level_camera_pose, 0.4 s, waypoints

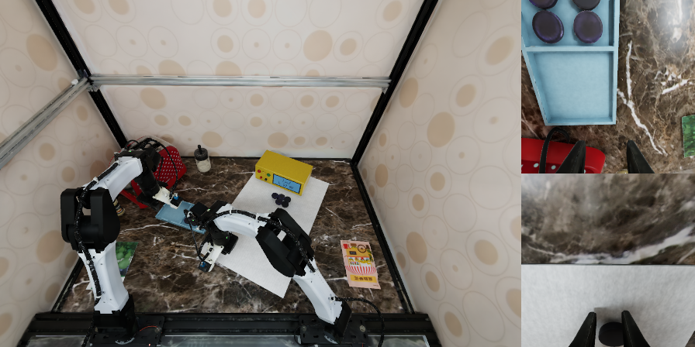R -119 821 363, 1 100 2, -89 0 45, 25. L -377 750 506, 0 100 -2, -32 -2 -95, 36. Camera 845, 1 74 67, 100 -2 0
R470705341501600502411500545025 L406687376500600498468498405036

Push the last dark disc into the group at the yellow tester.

R470706342501600500410501543026
